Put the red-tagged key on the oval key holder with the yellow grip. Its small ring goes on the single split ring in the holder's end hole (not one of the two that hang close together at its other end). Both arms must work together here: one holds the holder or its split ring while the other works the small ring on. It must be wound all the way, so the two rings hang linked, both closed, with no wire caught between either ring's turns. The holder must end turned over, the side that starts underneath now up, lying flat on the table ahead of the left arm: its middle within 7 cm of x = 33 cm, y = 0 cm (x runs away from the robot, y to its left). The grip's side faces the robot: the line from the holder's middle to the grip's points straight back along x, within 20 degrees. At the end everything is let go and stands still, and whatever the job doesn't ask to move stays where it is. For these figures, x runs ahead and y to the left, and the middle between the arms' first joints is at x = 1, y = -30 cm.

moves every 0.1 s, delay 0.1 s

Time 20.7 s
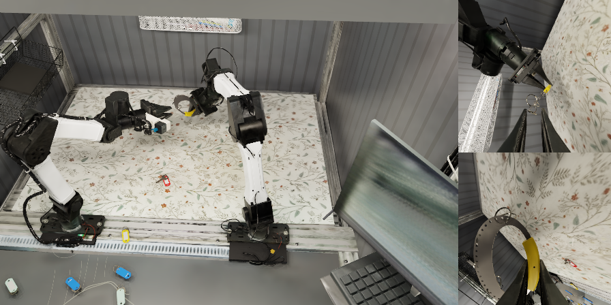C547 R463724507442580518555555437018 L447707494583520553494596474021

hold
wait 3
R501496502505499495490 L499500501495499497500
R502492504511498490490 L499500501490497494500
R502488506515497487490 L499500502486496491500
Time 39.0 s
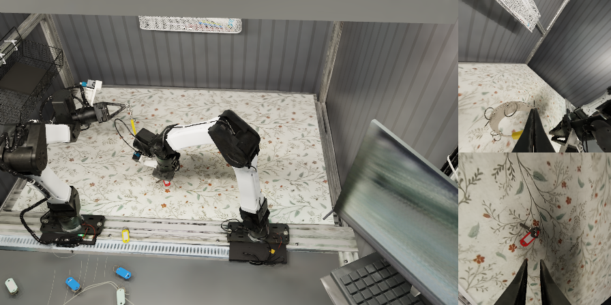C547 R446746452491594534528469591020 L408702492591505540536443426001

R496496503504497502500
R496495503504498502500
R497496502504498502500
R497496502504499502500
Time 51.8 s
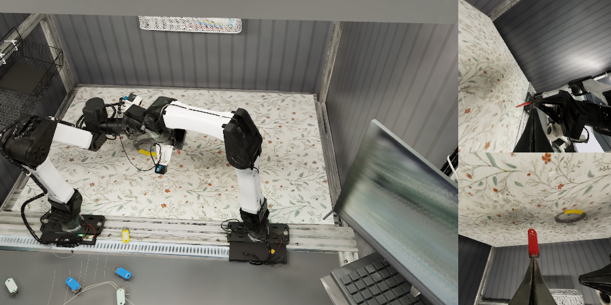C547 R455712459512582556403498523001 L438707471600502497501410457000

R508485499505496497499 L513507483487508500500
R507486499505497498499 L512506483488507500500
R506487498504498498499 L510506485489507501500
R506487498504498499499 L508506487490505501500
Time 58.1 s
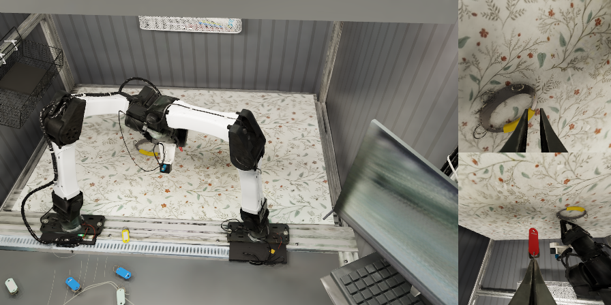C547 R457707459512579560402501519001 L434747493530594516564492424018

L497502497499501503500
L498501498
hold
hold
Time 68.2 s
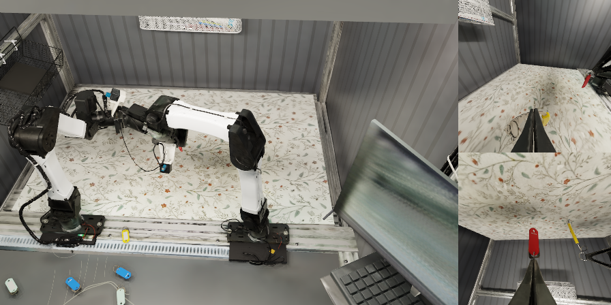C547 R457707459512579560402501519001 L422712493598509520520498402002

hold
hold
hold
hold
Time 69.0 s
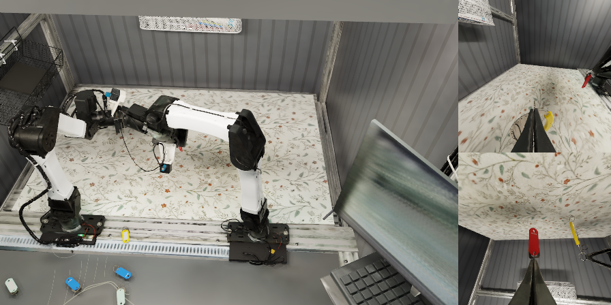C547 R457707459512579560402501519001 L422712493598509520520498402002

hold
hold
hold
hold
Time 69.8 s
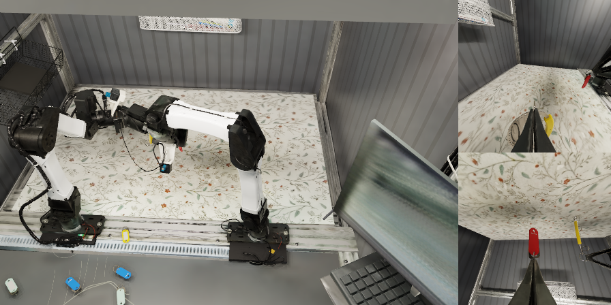C547 R457707459512579560402501519001 L422712493598509520520498402002

hold
hold
hold
hold
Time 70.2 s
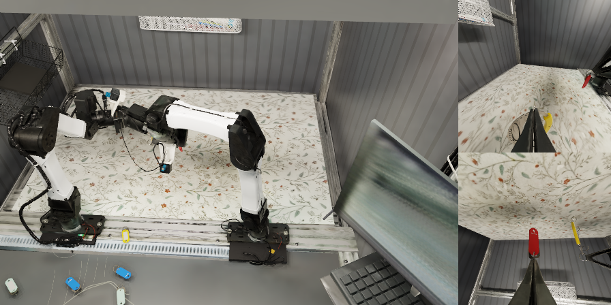C547 R457707459512579560402501519001 L422712493597509520521498402002

hold
hold
hold
hold
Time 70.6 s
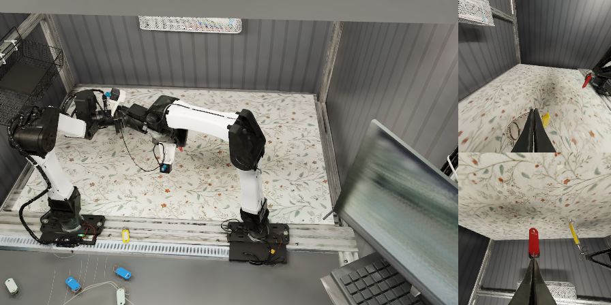C547 R457707459512579560402501519001 L422712493597509520521498402002

hold
hold
hold
hold
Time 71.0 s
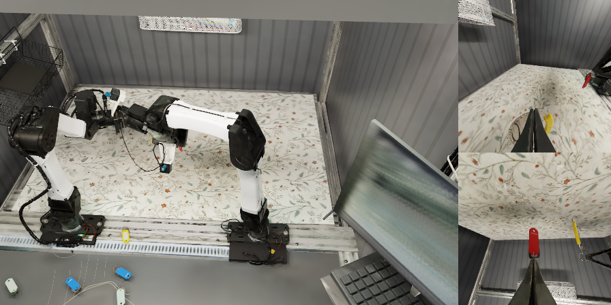C547 R457707459512579560402501519001 L422712493597509520521498402002

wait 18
L503500497496501499498
L507499493491502498498
L510499490487503497498
L513499487484504496498
L514501485481504496498
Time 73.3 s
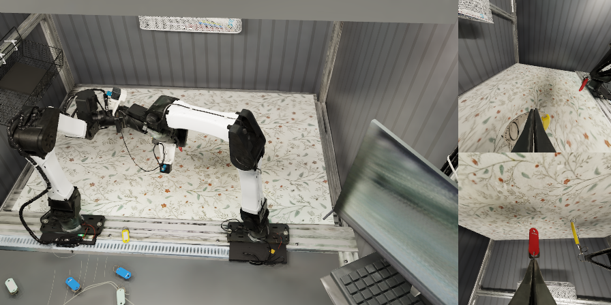C547 R457707459512579560402501519001 L424712492598509518519491402002

L514501483480505496498
L515501481478505496498
L515501480477505496498
L515502478476505496498
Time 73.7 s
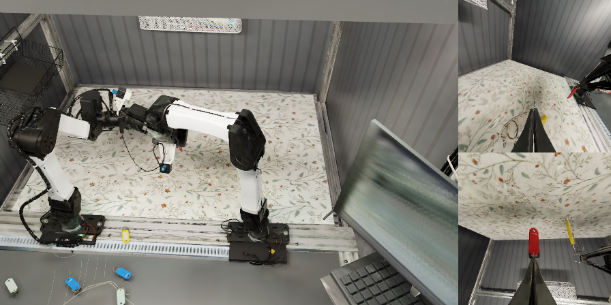C547 R457707459512579560402501519001 L429711488599509513514474405002

L515502478476505496498
L514501478475505496498
L514500478475506497498
L513499477475506497498
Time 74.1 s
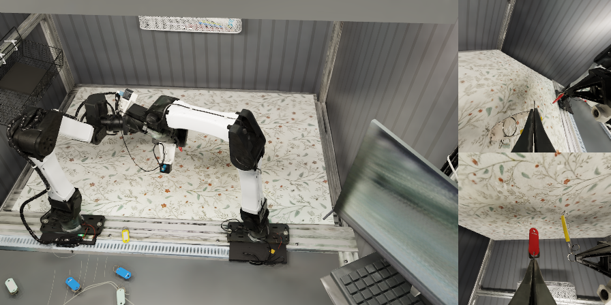C547 R457707459512579560402501519001 L435712481600507504507448415002

L513499476475506497498
L513500475475506498498
L512500475475506499498
L511499476476506499498
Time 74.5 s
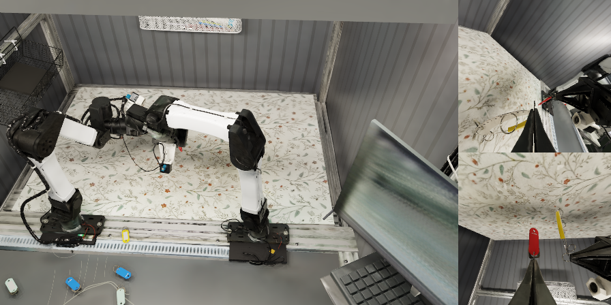C547 R457707459512579560402501519001 L439711475600505496501428431002

L510499477476506499498
L509500478477506500498
L508500479478505500498
L505501484484504500498
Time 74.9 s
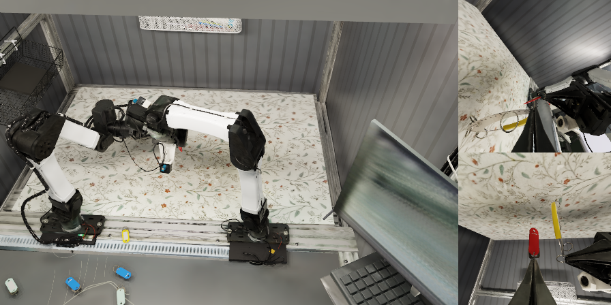C547 R457707459512579560402501519001 L443711468599504489498413450002

L503501486487504500498
L503501488489503500498
L503502486490503500498
L502502487492503500498
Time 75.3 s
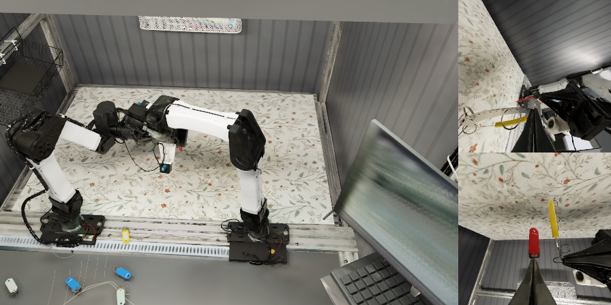C547 R457707459512579560402501519001 L445710465599502485497407464002

L501502488492503500498
L501501489493503500498
L502501487492503501498
L501502489494503500498
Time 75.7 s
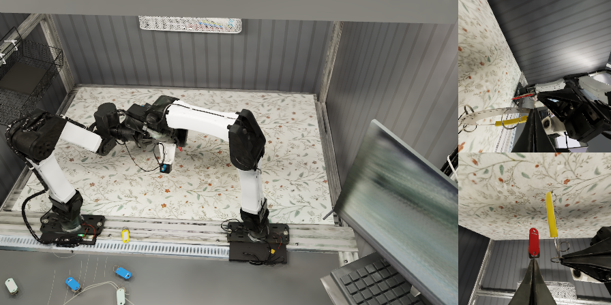C547 R457707459512579560402501519001 L446710463599502483497404471002

L500502491496502500498
L499505494
L499505495
L499505495
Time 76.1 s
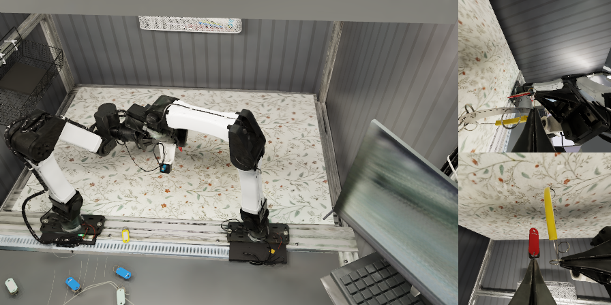C547 R457707459512579560402501519001 L446709461598501482497403476002

L499505495
L499504496
L500502498
hold
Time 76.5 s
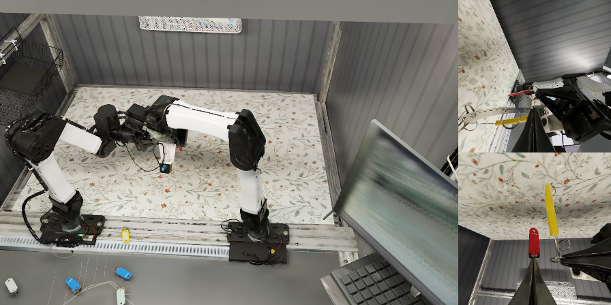C547 R457707459512579560402501519001 L446710460598501481496403477002

hold
L500502500
L500503500
L500503500
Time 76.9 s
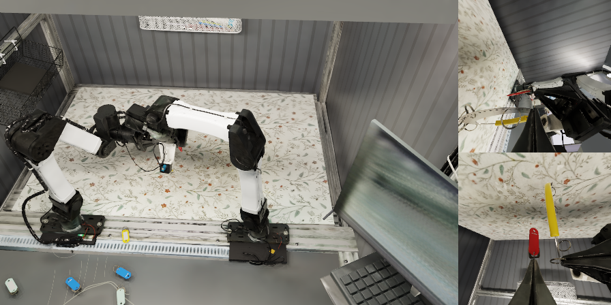C547 R457707459512579560402501519001 L446710460598500481496403476002

L500502500
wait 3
L503501500501500500498
L506501499
L506501500
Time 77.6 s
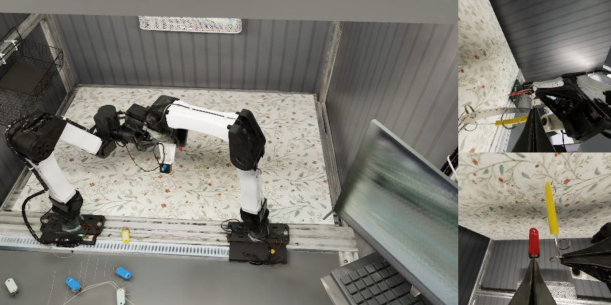C547 R457707459512579560402501519001 L447710459598501480496403476002

L507501501503499500498
L508500503504498499498
L507499504504498499498
L508498505504497499498
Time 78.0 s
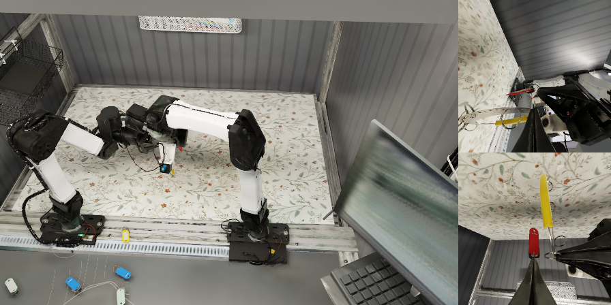C547 R457707459512579560402501519001 L448712457598501478496403477002

L508496506505497499498
L508495505505497498498
L506495506504497499498
L504495508503497499498
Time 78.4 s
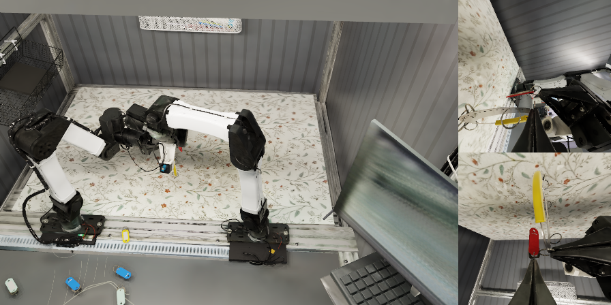C547 R457707459512579560402501519001 L450712457598502478496403476002

L503494508504497499498
L503494507504498499498
L503494507503498499498
L502495506502498499498
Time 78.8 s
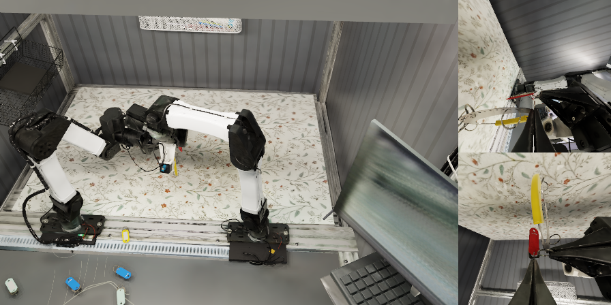C547 R457707459512579560402501519001 L451712458598501479496403474002

L501498503
hold
hold
hold
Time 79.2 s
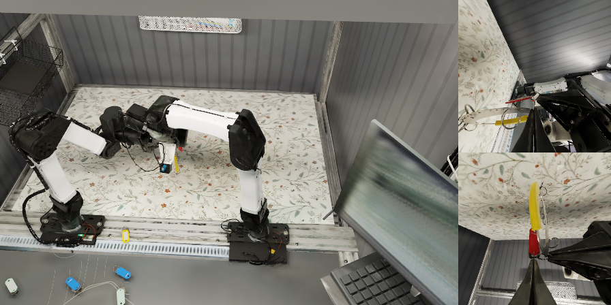C547 R457707459512579560402501519001 L451711459598501481496404473002

hold
L501499500
L502499500
L503499500501501500498
L504500500502501500498
L504501500505500499498
L504503500508500499498
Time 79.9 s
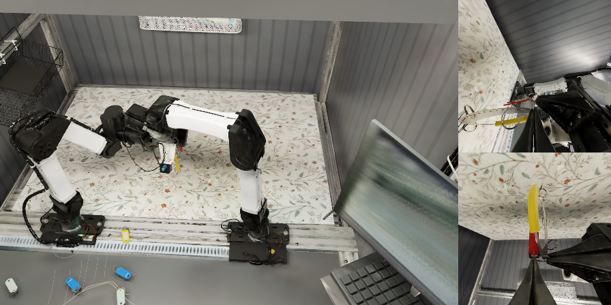C547 R457707459513579560402501519001 L452710459598501480496404472002

L503503500512500498498
R498499501 L502502501515500497498
R498499501 L502502501517500497498
R498499501 L501501501518500496498
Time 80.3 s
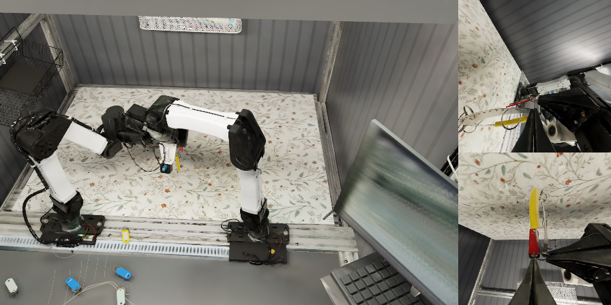C547 R458707459513579560402502519001 L452711459598502480494408462002

L501500501519500496498
L501501501520500496498
L501500501515500497498
L501500501510500497498
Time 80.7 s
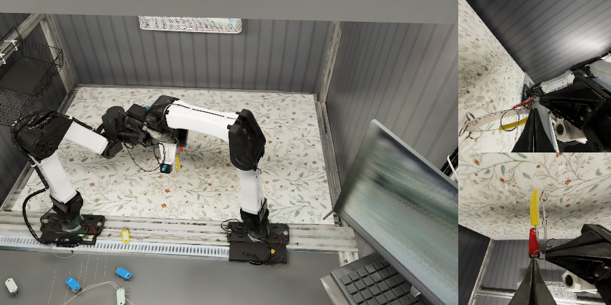C547 R458707459513579560402502519001 L452712459598502481492415448002

L501500501506500498498
L501500501504500499498
hold
hold
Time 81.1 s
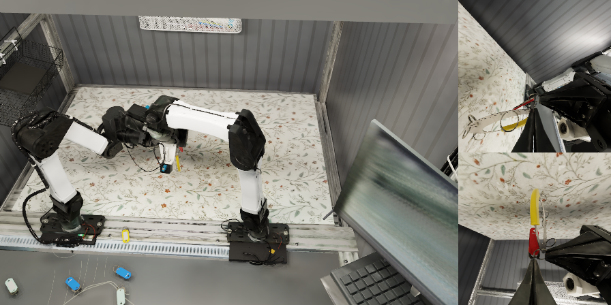C547 R458707459513579560402502519001 L453712459598502481491418444002

hold
hold
hold
hold
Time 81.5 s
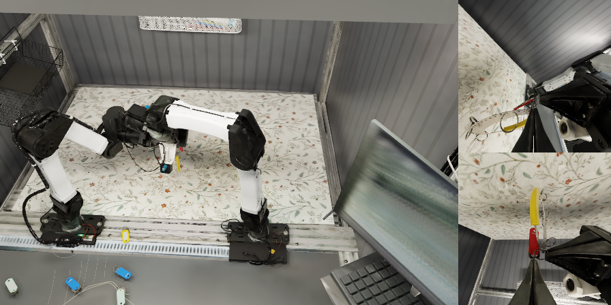C547 R458707459513579560402502519001 L453712459598502481490419442002

hold
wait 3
L501500501505500499498
L501500502510500498498
L501500502514500497498
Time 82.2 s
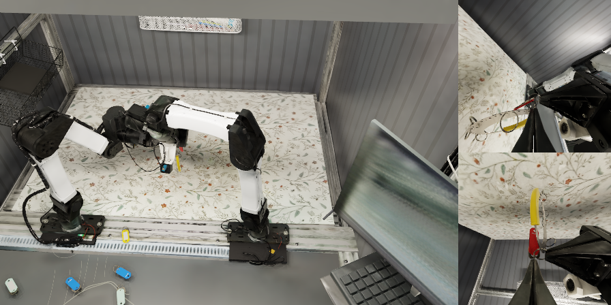C547 R458707459513579560402502519001 L453712459598502481490419442002

R498500499 L501501503516500497498
R498500499 L501502503517500497498
R498500499 L501503504517499497498
R497500500 L501503504512499498498
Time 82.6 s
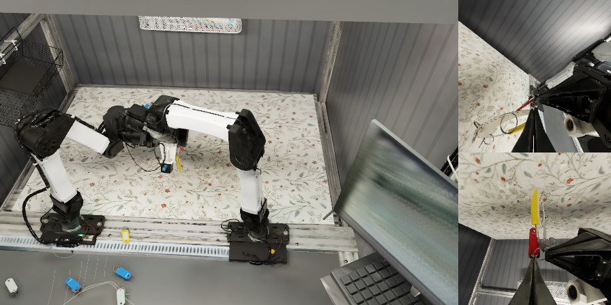C547 R458707459514579560402503519001 L453712460598502480487430430002

R497500500 L500502504507498499498
R497500500 L500501503504498499498
R497500500 L500501502
R497500500 L500500502
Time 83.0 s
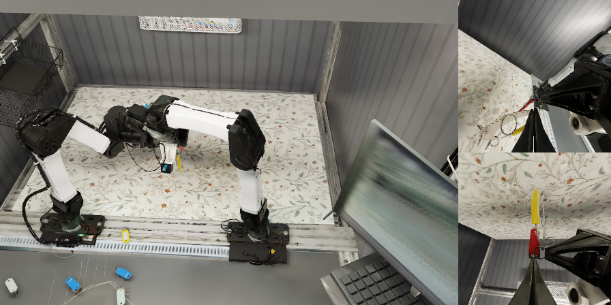C547 R458707459514579560402503519001 L453712460598502480486436424002

R497500500 L499500502
R497500500
R497500500
R497500500
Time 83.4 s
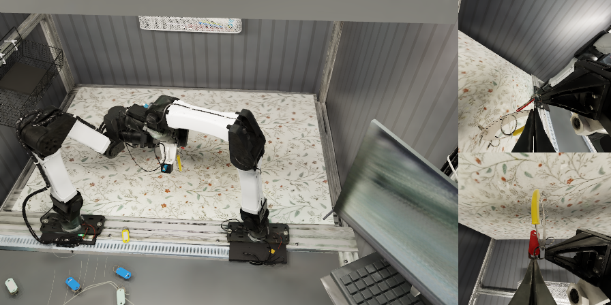C547 R458707459514579560402503519001 L454712461598502480486437424002

R497500500
R498500500
R498500500
hold
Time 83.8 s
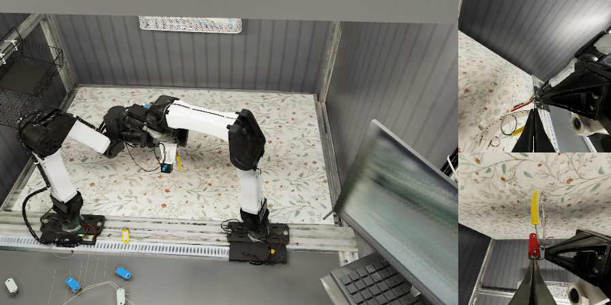C547 R458707459514579560402503519001 L453712461598502481486437423002

hold
hold
hold
hold
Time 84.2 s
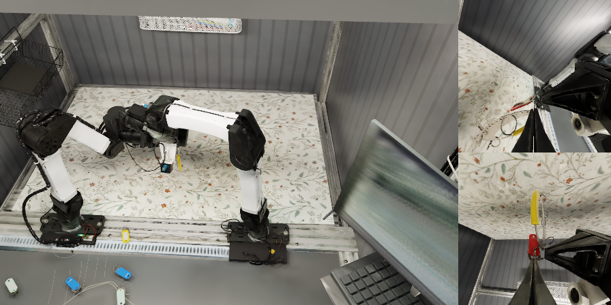C547 R458707459514579560402502519001 L453712461598502481487437423002

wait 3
L500500499505501499498
L500500499511501498498
L499500500517501497499
L499500500520501497498
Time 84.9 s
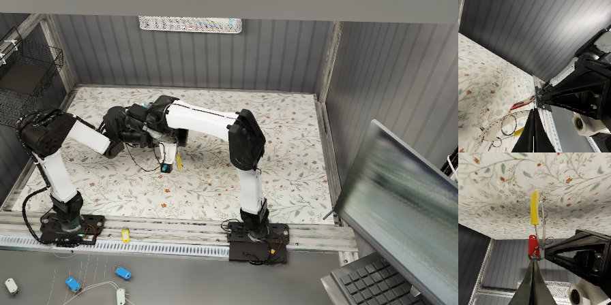C547 R458707459514579560402502519001 L453712461598502482486441420002

L499500499522501497499
L499500499522501496498
L499500499522501496499
L499499499522501496499
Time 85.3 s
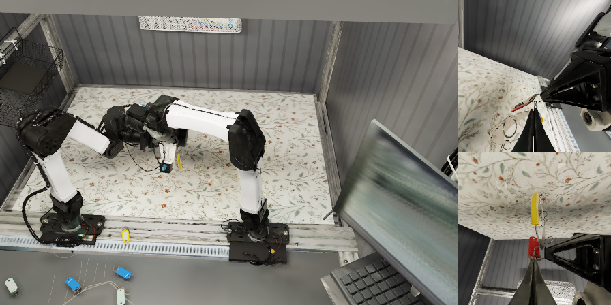C547 R458707459513579560402502519001 L453712462598502483485458410002

L500499498523502496499
L500499498523502496499
L500499499523502496499
L500499499523502496499
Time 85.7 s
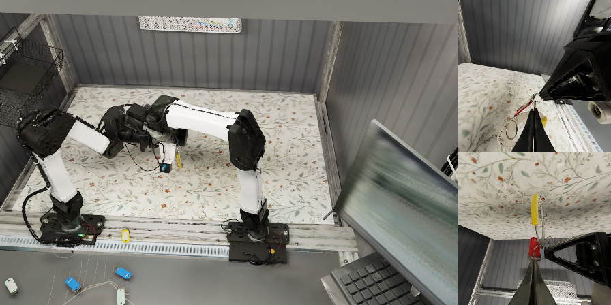C547 R457707459513579560402501519001 L453712462599502483484478404002

L500499499523502496499
L500499499523502496499
R502500499 L500498499523502496499
R502500499 L501498499523502496499
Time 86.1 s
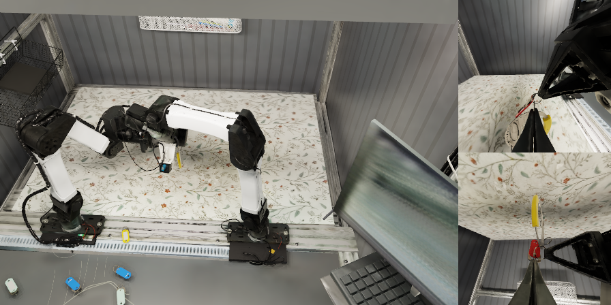C547 R457707459512579560402501519001 L453712463599502484484499401002

R502500499 L501498499523502496499
R502500499 L501498500523502496499
R502500499 L501497500523502496499
R502500499 L501497500523502496499
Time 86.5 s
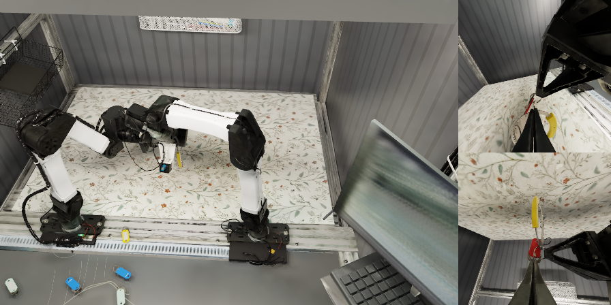C547 R457707459512579560402501519001 L453712463599502484484521403002

R502500499 L501497501523502496499
R502500499 L501497501523502496499
R502500500 L501496501523502496499
R502500500 L501496501523502496499
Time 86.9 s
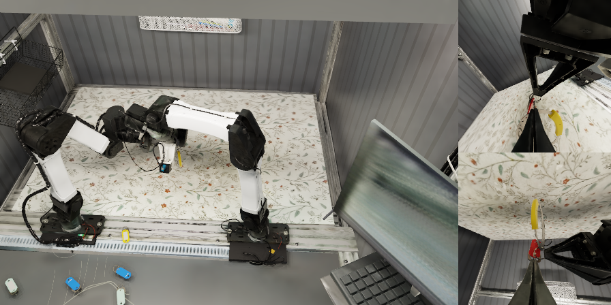C547 R457707459512579560402501519001 L453712463599502485485541410002

R502500500 L501496501523502496499
R502500500 L501495501523503497499
R502500500 L501495502522503497499
R502500500 L501495501522503497499
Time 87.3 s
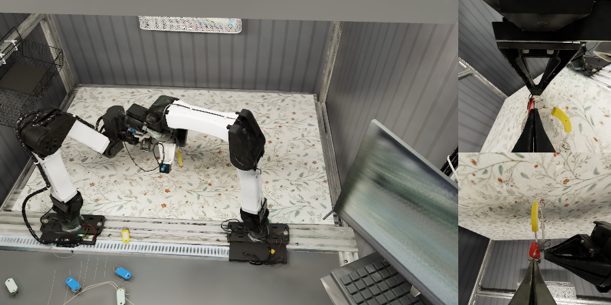C547 R457707459512579560402501519001 L453711463599502485487561422002

L501496500521502497499
L500496500521502497499
L500496500515502498499
L500496500509502499499
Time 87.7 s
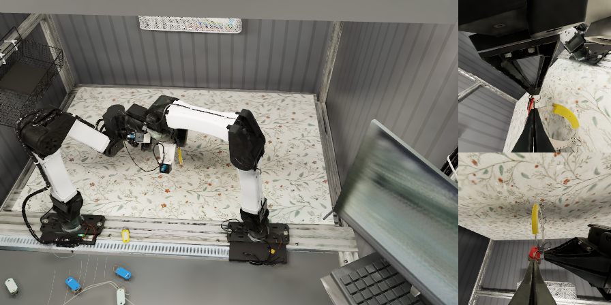C547 R457707459512579560402501519001 L453711463599502485489576436002

L500496500504502499499
L500496500
L500496500
L500496500
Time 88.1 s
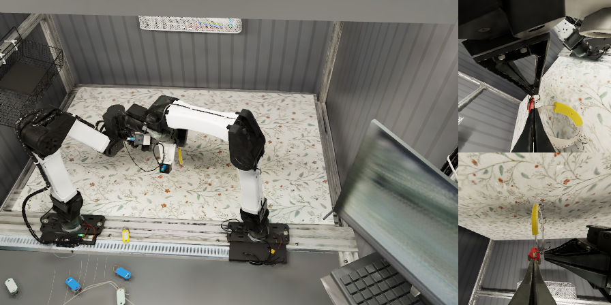C547 R457707459512579560402501519001 L453710463599502485490580441002

L500497499
L500498499
L500498499
hold
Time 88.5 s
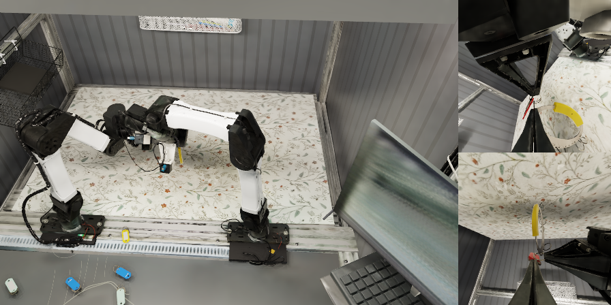C547 R457707459513579560402501519001 L453710463599502484489580441002

hold
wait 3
L500500499505501499499
L500499499510500499499
L500499500515500498499
